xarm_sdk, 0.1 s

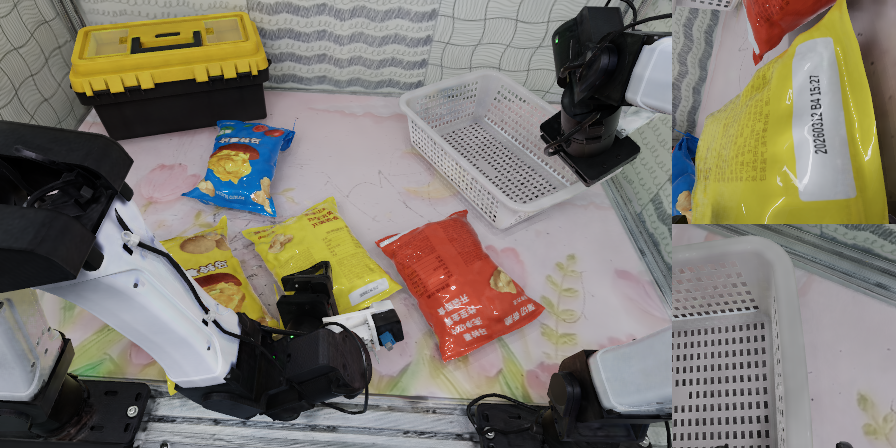R 335 -374 169, 39 -48 -79, -87 -47 -14, 46. L 166 -15 48, 89 -24 -38, -43 -27 -86, 86. Camera -122 -27 556, 63 2 -77, 5 -100 2
right.set_servo_cartesian([335.0, -374.0, 169.3, -169.6, -36.8, -68.1])
right.set_gripper_position(417)
left.set_servo_cartesian([166.5, -14.5, 47.6, -113.6, -20.1, -96.6])
left.set_gripper_position(783)

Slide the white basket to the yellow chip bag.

right.set_servo_cartesian([335.0, -374.0, 169.3, -169.6, -36.9, -68.1])
right.set_gripper_position(406)
left.set_servo_cartesian([171.7, -16.3, 42.2, -114.7, -20.6, -97.7])
left.set_gripper_position(779)
